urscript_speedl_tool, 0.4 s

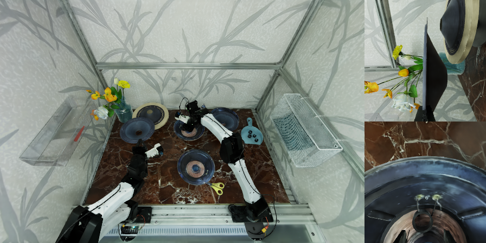R 22 815 623, -40 87 28, 44 -9 89, 39. L -226 695 431, -21 6 98, 0 100 -6, 2. Camera 890, 0 77 64, 100 0 0

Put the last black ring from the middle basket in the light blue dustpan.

speedl(in_tool([0.001, -0.007, 0.039, -0.01, 0.01, 0.00]), a=5) # right
rq_move(148) # right
speedl(in_tool([0.000, 0.000, 0.000, 0.00, 0.00, 0.00]), a=5) # left
rq_move(255) # left
